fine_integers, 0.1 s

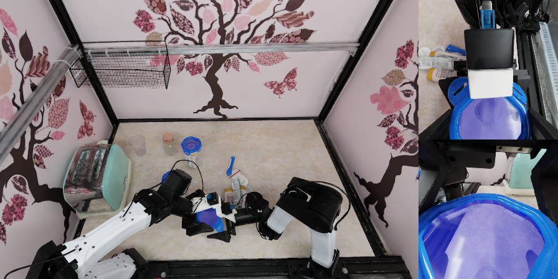R 148 61 88, -10 98 -15, 99 10 0, 90. L 148 60 149, -1 -72 -69, -100 -4 5, 86. Camera -124 55 875, 64 0 -77, -2 -100 -1
14830,6084,8775,-12356,-13728,-10619,9025,14779,5985,14896,17891,-16785,7097,8564

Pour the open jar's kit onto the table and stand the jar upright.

14774,5597,8509,-12391,-13768,-10485,9134,14905,6170,14572,17937,-16938,7507,7564
